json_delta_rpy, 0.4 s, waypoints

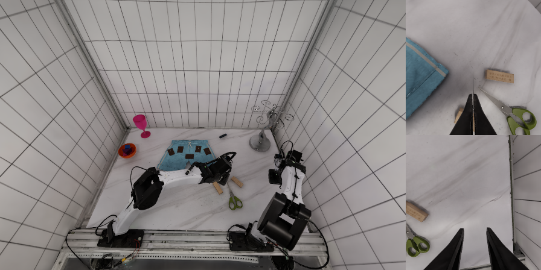R 261 -454 113, 29 -10 -95, -13 -99 6, 38. L 306 -190 62, 43 -41 -81, -56 -82 12, 0. Camera -124 -89 880, 67 2 -74, 2 -100 -1

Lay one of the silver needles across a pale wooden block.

{"right": {"rotation": {"roll": 0.0, "pitch": -0.1, "yaw": 0.0}, "grip": 0.42}, "left": {"position": {"x": -24.5, "y": -63.1, "z": 6.9}, "rotation": {"roll": -0.1, "pitch": -9.4, "yaw": -7.7}}}
